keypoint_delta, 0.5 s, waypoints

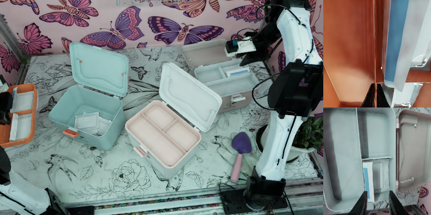R 287 586 599, -32 93 17, -21 -24 95, 30. L -462 586 342, 0 100 -1, 97 0 24, 2. Camera 782, 0 83 56, 100 0 0

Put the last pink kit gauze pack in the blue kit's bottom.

R514496495490497496487493503 L500500500496500499505500502
